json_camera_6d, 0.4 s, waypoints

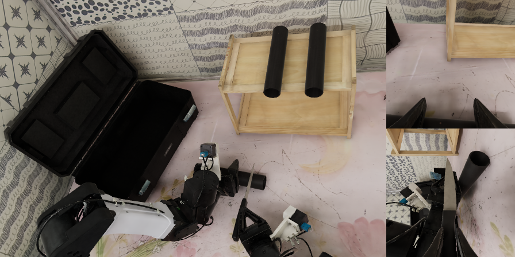R 120 199 802, -28 -59 76, 37 66 65, 18. L 85 94 933, 40 -55 74, 89 4 -45, 61. Camera 866, -30 -53 -79
{"right": {"position": [0.120, 0.199, 0.802], "rotation": [0.886, -0.464, -0.026, 0.367, 0.664, 0.652], "gripper": 0.018}, "left": {"position": [0.085, 0.094, 0.933], "rotation": [-0.212, -0.837, -0.504, 0.893, 0.044, -0.449], "gripper": 0.061}}

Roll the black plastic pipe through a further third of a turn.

{"right": {"position": [0.125, 0.192, 0.813], "rotation": [0.876, -0.482, -0.012, 0.380, 0.674, 0.633], "gripper": 0.000}, "left": {"position": [0.102, 0.095, 0.978], "rotation": [-0.135, -0.886, -0.443, 0.896, 0.081, -0.436], "gripper": 0.060}}
